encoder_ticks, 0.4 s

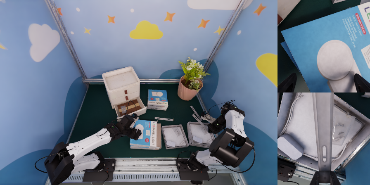R joints -38 84 67 -75 1 -65, 182 -452 130, -3 1 -100, 45 -89 -2, 18. L joints -47 66 39 -27 5 -21, 192 76 111, 33 -48 -81, -53 -81 26, 92. Camera -127 59 897, 65 -1 -76, 0 -100 1
1613,3000,2812,1192,2059,1310,18,1514,2800,2497,1737,2109,1815,92

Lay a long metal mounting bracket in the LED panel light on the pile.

1545,2965,2742,1245,2055,1138,0,1514,2812,2478,1702,2095,1821,93
